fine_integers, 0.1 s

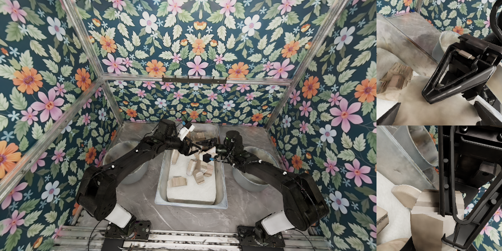R 332 -11 235, 28 92 -26, 51 8 86, 37. L 326 11 253, 22 -87 -44, -78 -43 45, 80. Camera -118 34 865, 69 2 -72, 4 -100 1
33178,-1127,23529,-9161,-22261,-18399,3737,32623,1093,25280,19620,-8193,7950,8033

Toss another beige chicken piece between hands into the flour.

33216,-1107,23514,-9152,-22259,-18416,3580,32656,1108,25266,19639,-8185,7965,7975
